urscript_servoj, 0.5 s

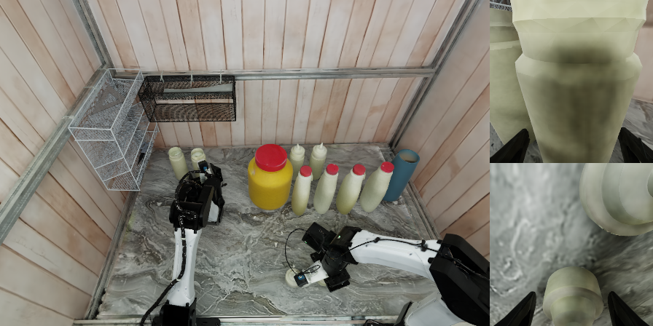R joints 49 91 48 -46 1 -64, 164 -118 22, 1 1 -100, 92 39 2, 73. L joints -6 143 68 73 -34 -1, 573 333 49, 89 46 -4, 46 -89 0, 90. Camera -139 101 911, 66 4 -75, 3 -100 -3
servoj([0.8583, 1.5878, 0.8368, -0.7956, 0.0146, -1.1161]) # right
rq_move(56) # right
servoj([-0.1073, 2.4922, 1.1833, 1.2666, -0.5922, -0.0206]) # left
rq_move(10) # left

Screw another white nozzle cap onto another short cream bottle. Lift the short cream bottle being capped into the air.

servoj([0.8583, 1.5878, 0.8368, -0.7971, 0.0135, -1.1169]) # right
rq_move(170) # right
servoj([-0.1073, 2.4923, 1.1833, 1.2669, -0.5885, -0.0203]) # left
rq_move(125) # left
